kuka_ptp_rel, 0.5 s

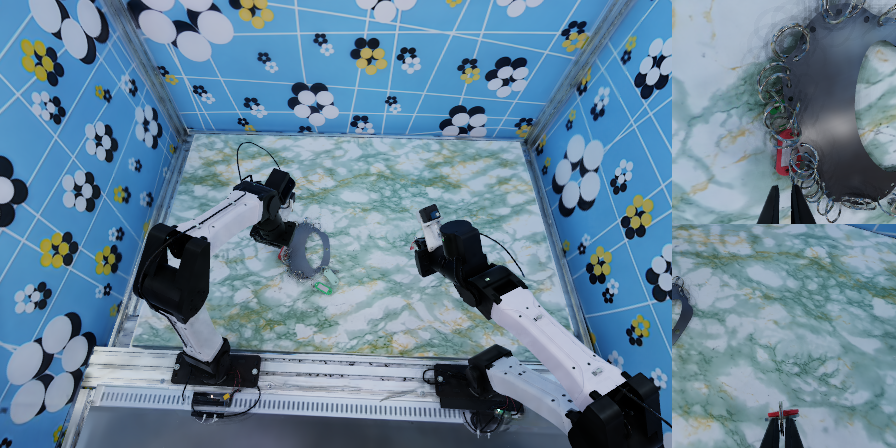R joints 29 57 37 -21 3 2, 280 -163 151, 69 32 -66, 43 -91 1, 3. L joints -20 100 69 -53 0 -6, 313 188 60, 8 -4 -100, -26 -97 2, 8. Camera -115 12 918, 50 3 -87, 5 -100 -1

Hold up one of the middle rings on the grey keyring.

R: GRIP(0.0)
L: PTP_REL {A1 -2.41, A2 -0.04, A3 -0.33, A4 0.25, A5 -3.88, A6 -20.66}
L: GRIP(6.8)
